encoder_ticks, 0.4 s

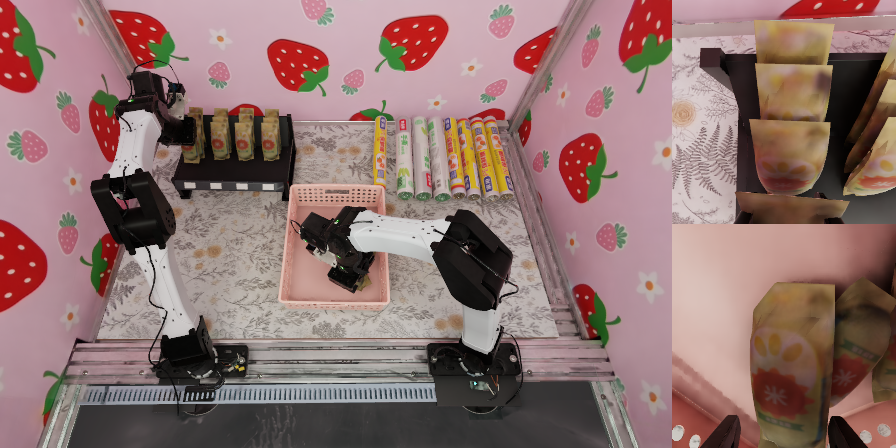R joints 59 109 76 -61 6 0, 186 -40 47, 4 -11 -99, 84 -53 9, 54. L joints 12 128 123 -52 7 13, 551 401 158, 54 -1 -84, -5 -100 -2, 32. Camera -167 -3 889, 51 1 -86, -1 -100 -1
2715,3284,2911,1350,2111,2047,54,2181,3506,3452,1451,2126,2197,32

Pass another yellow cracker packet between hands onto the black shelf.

2708,3289,2880,1388,2111,2041,49,2177,3507,3426,1476,2122,2193,30
